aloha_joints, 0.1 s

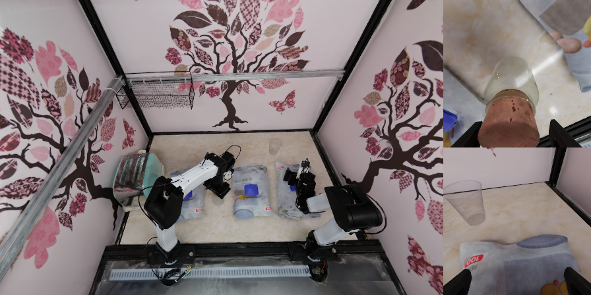R joints 4 91 15 56 16 7, 363 -324 93, 92 -21 -33, -23 -97 -2, 92. L joints -39 103 80 -69 1 1, 246 101 108, -3 3 -100, -65 -76 -1, 66. Camera -139 61 914, 64 1 -77, -2 -100 -3
[-0.679, 1.806, 1.398, -1.204, 0.009, 0.023, 0.72, 0.073, 1.592, 0.255, 0.977, 0.276, 0.129, 1.00]

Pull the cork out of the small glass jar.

[-0.663, 1.808, 1.400, -1.174, 0.008, 0.021, 0.67, 0.073, 1.592, 0.255, 0.977, 0.276, 0.129, 1.00]
